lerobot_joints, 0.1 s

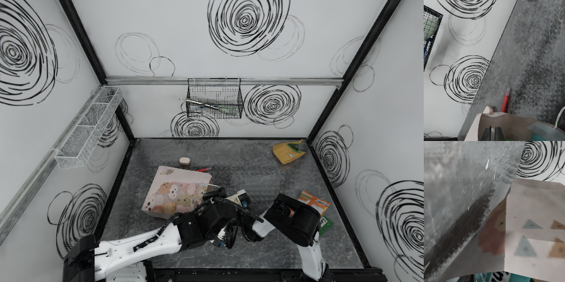R joints 49 120 37 65 -26 -111, 240 88 53, 22 93 -29, -16 33 93, 37. L joints -67 74 54 -12 -46 34, 255 25 254, 89 -25 -38, -45 -41 -79, 4. Camera -75 64 892, 67 0 -74, 0 -100 1
{"right_j1.pos": 48.9, "right_j2.pos": 119.7, "right_j3.pos": 37.1, "right_j4.pos": 64.5, "right_j5.pos": -26.0, "right_j6.pos": -111.5, "right_grip.pos": 40, "left_j1.pos": -67.5, "left_j2.pos": 74.0, "left_j3.pos": 53.7, "left_j4.pos": -12.5, "left_j5.pos": -46.0, "left_j6.pos": 34.3, "left_grip.pos": 4}

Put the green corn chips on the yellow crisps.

{"right_j1.pos": 49.2, "right_j2.pos": 120.3, "right_j3.pos": 37.6, "right_j4.pos": 64.8, "right_j5.pos": -26.0, "right_j6.pos": -110.8, "right_grip.pos": 33, "left_j1.pos": -67.5, "left_j2.pos": 74.0, "left_j3.pos": 53.7, "left_j4.pos": -12.5, "left_j5.pos": -46.1, "left_j6.pos": 34.3, "left_grip.pos": 0}
